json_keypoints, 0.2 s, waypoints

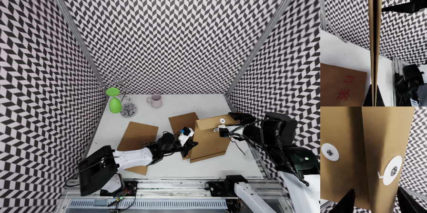R 250 -267 327, 83 20 -53, 51 11 85, 63. L 186 -117 201, 20 -97 -14, -91 -23 33, 2. Camera -42 66 798, 63 1 -78, 0 -100 -1
{"right": {"points": [150.2, -290.7, 390.3, 228.3, -271.7, 292.2, 270.7, -262.8, 362.4]}, "left": {"points": [162.4, -0.6, 217.7, 175.9, -119.6, 204.6, 195.8, -114.5, 197.3]}}

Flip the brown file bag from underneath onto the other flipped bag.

{"right": {"points": [148.4, -291.1, 395.1, 228.7, -272.9, 298.6, 269.5, -263.4, 369.3]}, "left": {"points": [163.5, -0.2, 216.7, 179.5, -118.8, 203.3, 197.6, -113.9, 196.5]}}
